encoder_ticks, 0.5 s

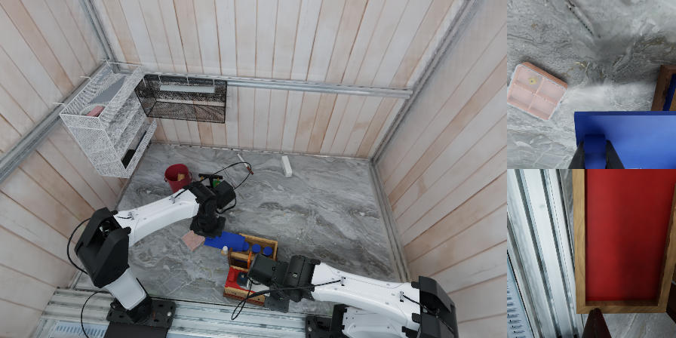R joints 73 70 48 -56 1 -10, 69 -90 102, 6 19 -98, 99 -13 4, 0. L joints -38 96 72 -66 -2 -31, 235 124 103, 2 3 -100, -14 -99 -3, 16. Camera -106 -41 880, 64 4 -77, 9 -100 2
2873,2845,2589,1410,2062,1934,0,1611,3140,2866,1299,2028,1701,16

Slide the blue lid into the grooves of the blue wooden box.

2872,2852,2571,1444,2061,1933,0,1609,3151,2870,1307,2049,1690,1
